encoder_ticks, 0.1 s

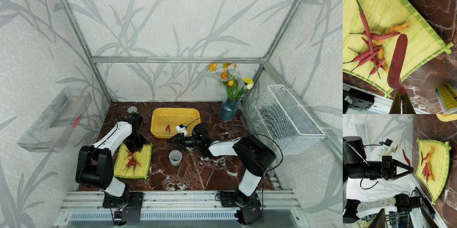R joints 39 103 44 47 -50 82, 251 66 166, 0 99 -14, -2 -14 -99, 43. L joints -10 88 65 -70 4 -48, 233 241 111, -9 -7 -99, 60 -80 1, 2. Camera -128 59 868, 64 -1 -76, 0 -100 0
2493,3222,2544,2582,1477,2978,43,1931,3048,2785,1251,2096,1501,2

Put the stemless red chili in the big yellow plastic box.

2493,3222,2544,2582,1477,2978,44,1907,3057,2871,1169,2142,1646,0
